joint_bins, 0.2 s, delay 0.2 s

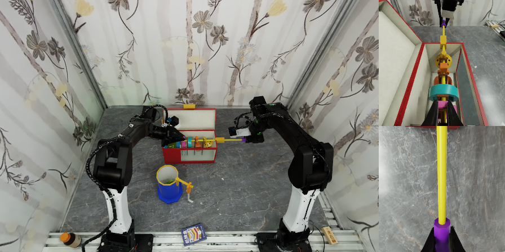R joints 10 113 101 -68 -5 -81, 411 -217 135, 15 12 -98, 99 2 16, 16. L joints -8 115 85 -36 65 64, 408 96 154, 3 -92 -40, -100 -3 -1, 12. Camera -123 75 891, 63 -2 -77, -1 -100 1

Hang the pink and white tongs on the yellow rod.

130 129 130 126 130 129 2 128 128 128 128 128 128 0
